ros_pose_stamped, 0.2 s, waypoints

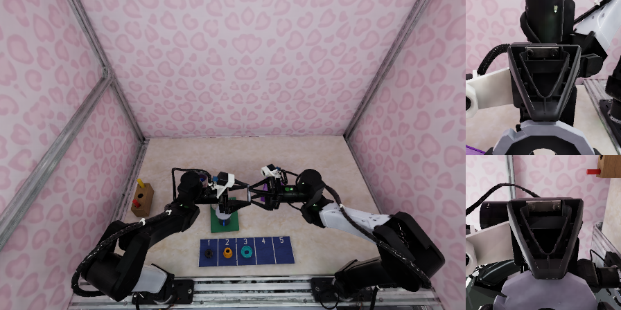R 239 0 255, 0 100 0, 0 0 -100, 68. L 240 19 253, 1 -100 0, -100 -1 0, 61. Camera -115 61 884, 64 0 -77, -1 -100 -1
right_pose: {position: {x: 0.2391, y: -0.0002, z: 0.2553}, orientation: {x: -0.707, y: -0.001, z: 0.002, w: 0.708}}
right_gripper: {position: 0.0678}
left_pose: {position: {x: 0.2397, y: 0.0192, z: 0.2534}, orientation: {x: 0.500, y: -0.499, z: 0.502, w: 0.498}}
left_gripper: {position: 0.0612}

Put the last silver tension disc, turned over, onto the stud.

right_pose: {position: {x: 0.2391, y: -0.0002, z: 0.2562}, orientation: {x: -0.707, y: -0.001, z: 0.002, w: 0.707}}
right_gripper: {position: 0.0802}
left_pose: {position: {x: 0.2397, y: 0.0192, z: 0.2545}, orientation: {x: 0.500, y: -0.499, z: 0.502, w: 0.498}}
left_gripper: {position: 0.0560}
